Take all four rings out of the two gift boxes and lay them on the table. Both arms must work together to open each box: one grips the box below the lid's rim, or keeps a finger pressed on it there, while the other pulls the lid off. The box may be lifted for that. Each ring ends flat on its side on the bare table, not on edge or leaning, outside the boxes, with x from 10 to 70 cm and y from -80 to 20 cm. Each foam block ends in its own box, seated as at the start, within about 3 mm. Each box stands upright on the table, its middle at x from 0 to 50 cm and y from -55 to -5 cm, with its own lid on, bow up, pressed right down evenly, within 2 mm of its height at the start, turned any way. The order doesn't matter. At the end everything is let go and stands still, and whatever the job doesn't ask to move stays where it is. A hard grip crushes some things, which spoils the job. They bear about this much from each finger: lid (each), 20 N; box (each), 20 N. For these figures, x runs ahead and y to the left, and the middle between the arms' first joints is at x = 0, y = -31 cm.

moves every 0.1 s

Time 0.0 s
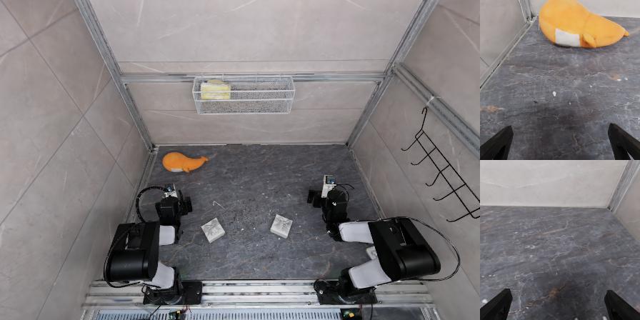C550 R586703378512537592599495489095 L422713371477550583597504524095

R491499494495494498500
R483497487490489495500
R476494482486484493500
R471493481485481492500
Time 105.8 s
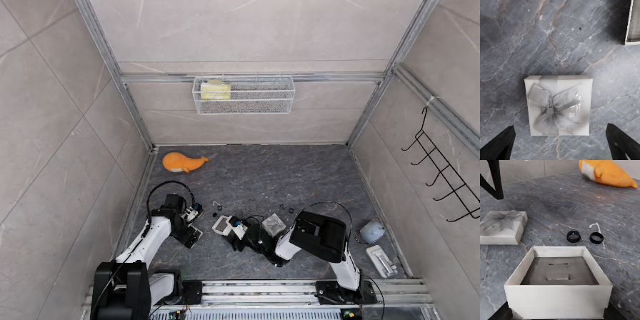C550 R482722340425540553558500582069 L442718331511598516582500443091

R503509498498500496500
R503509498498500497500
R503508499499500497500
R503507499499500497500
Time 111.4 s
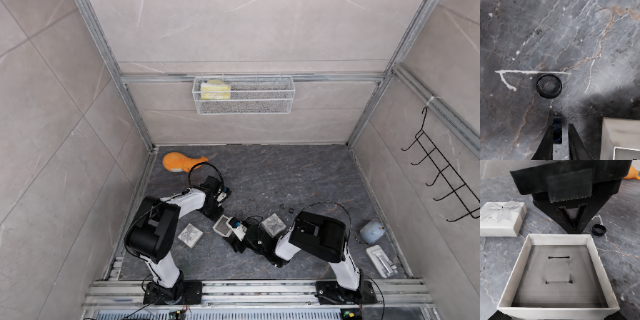C550 R483725339426543552557500582069 L468725355512598515580499440016

L498499503500501500494
L499498502500501500495
L500498502501501500495
L500497502501501500495
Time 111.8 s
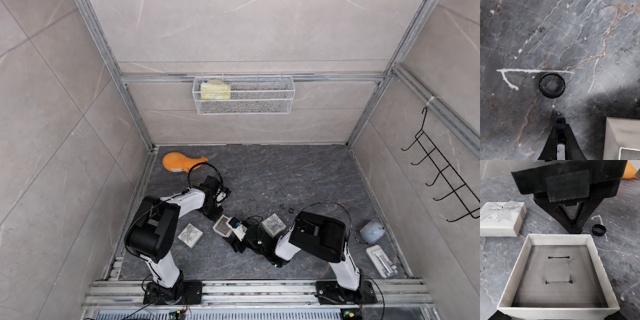C550 R483725339426543552557500582069 L467726355512598515580499440008

L500497502501500500495
L500497502501500500495
L501494501496500494507
L501490500491499487500
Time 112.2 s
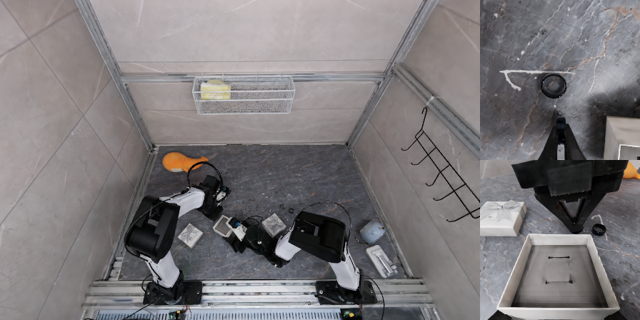C550 R483725339426544552557500582069 L467724357514598514581497441008

L501492500487499481500
L503497496484500478500
L507502490481502476500
L509502488481503475500
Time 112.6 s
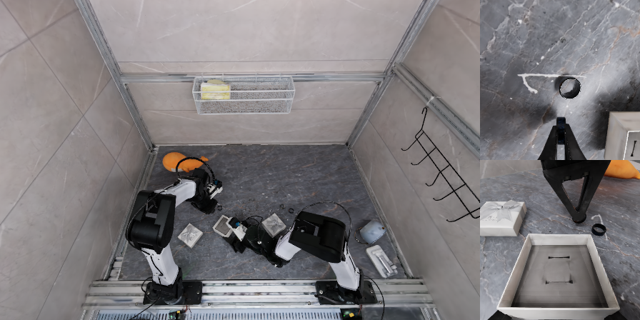C550 R483725339426544552557500582069 L464723359531595503580476445008

L510500489481503474500
L510497489482502473500
L510496489482502473500
L510495488482501473500
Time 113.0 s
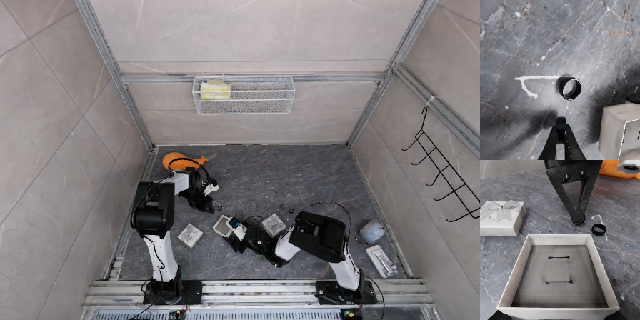C550 R483725339426544552557500582069 L464724360550586489572451451008

L510494488481501472500
L510493489481501472500
L510494488485501478500
L510495487490501485500
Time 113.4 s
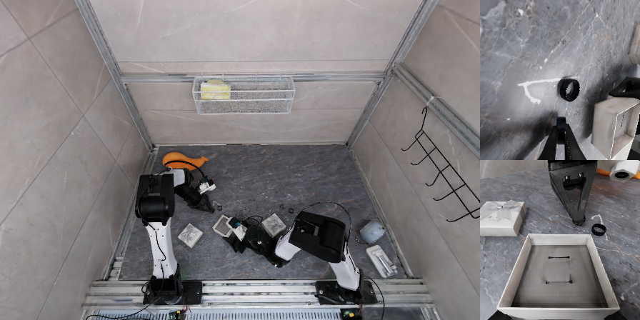C550 R483725339426544552557500582069 L464725360566572478561432459008

L510497486493501491500
L509498488495500493500
L508500489495499494500
L508500489494499495500
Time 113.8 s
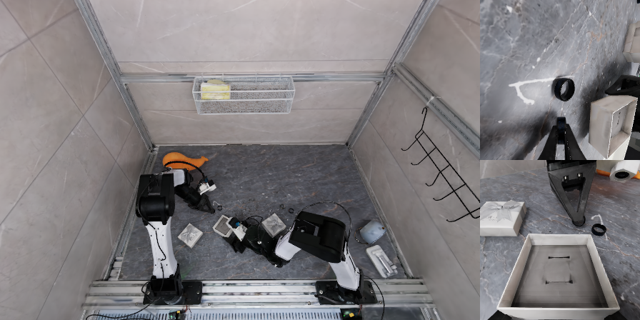C550 R483725339426544552557500582069 L464725360568570477558430459008

L508500489494499495500
L507501490494499495500
L507501490494499495500
L507500490495499495500
L506499490495500496500
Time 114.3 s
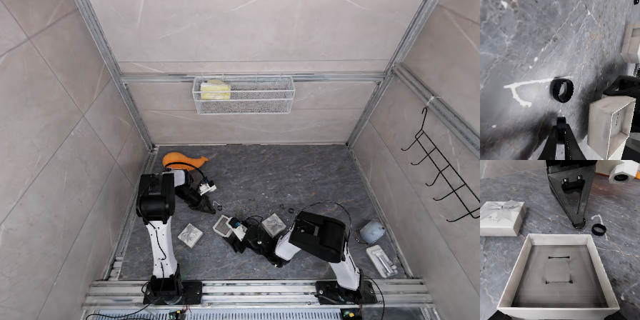C550 R483725339426544552557500582069 L465725359570567476557428461008

L504499492496500498500
L503499495
L502499497
L501500498
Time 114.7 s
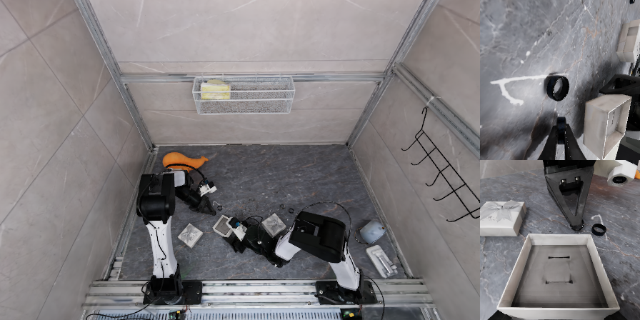C550 R483725339426544552557500582069 L466725358571566475556426463008

hold
hold
hold
L500500500500500500514
L500500500500500500508
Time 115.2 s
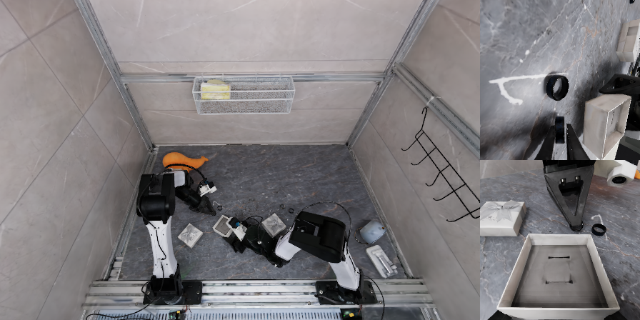C550 R483725339426544552557500582069 L466725357571566475555425463015

hold
hold
hold
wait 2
L491497506
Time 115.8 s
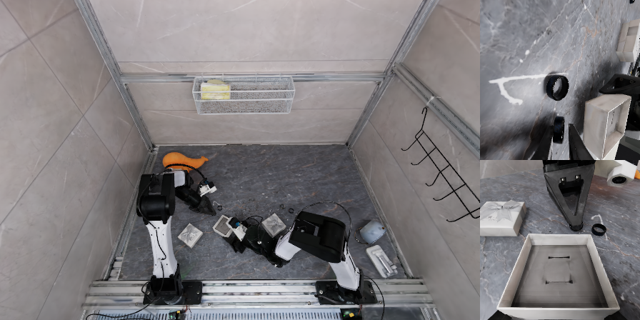C550 R483725339426544552557500582069 L466725357571566475555425463016

L483494511
L477484514506500507500
L472475515511500514500
L471472498515501521523
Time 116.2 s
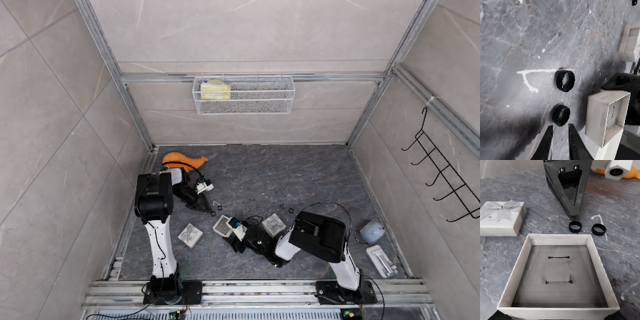C550 R483725339426544552557500582069 L461722360568569476559429462021

L471468487518501524523
L470472477519501526532
L469480477520500527520
L468488477520500528523
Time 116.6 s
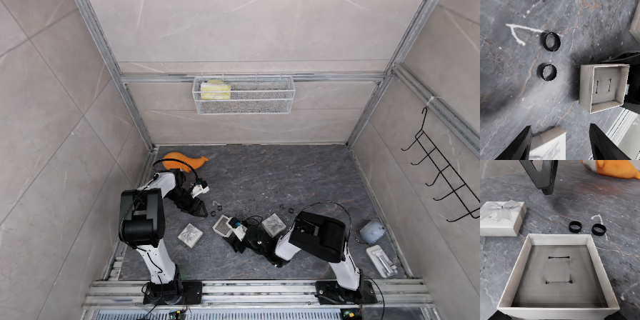C550 R483725339426544552557500582069 L455713349552585487571449451060

L468493476520499528513
L469497477520499527520
L473500481519499525514
L476502487518499522508
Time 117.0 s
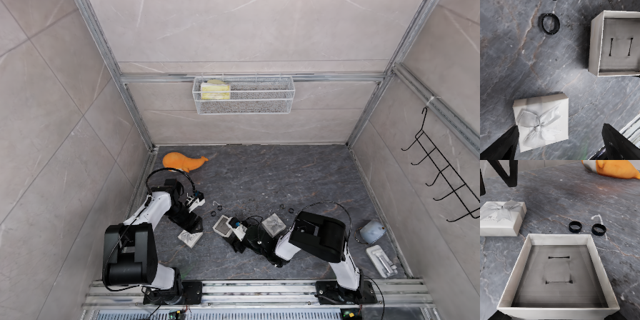C550 R483725339426544552557500582069 L448712336532595499579473445083

L481501500514498516500
L484503505513498513508
L486505508512498511508
L488506505511499511500
